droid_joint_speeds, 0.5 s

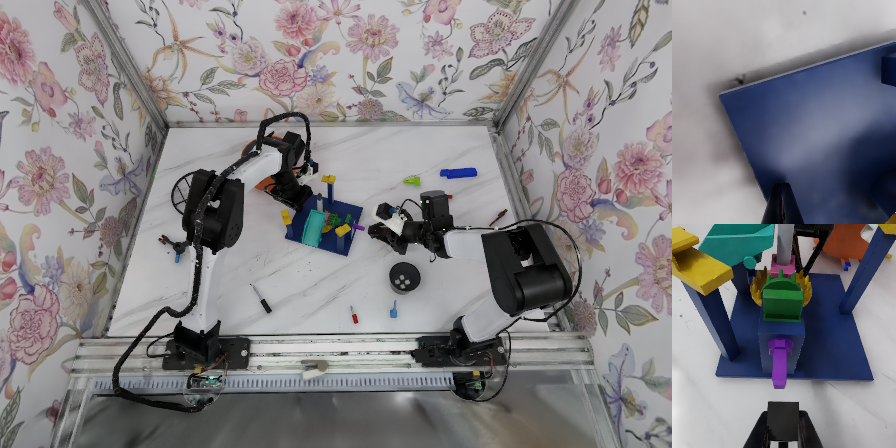R joints 13 91 32 14 -46 -41, 299 -110 65, 31 81 -50, 94 -32 7, 17. L joints -23 132 105 -61 12 11, 403 100 23, -5 -21 -98, -55 -81 20, 0. Camera -159 4 903, 50 -1 -87, -1 -100 0

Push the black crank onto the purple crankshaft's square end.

[0.02, -0.01, -0.02, 0.02, 0.01, 0.02, 1.00, 0.00, 0.00, -0.02, 0.03, 0.00, 0.00, 1.00]
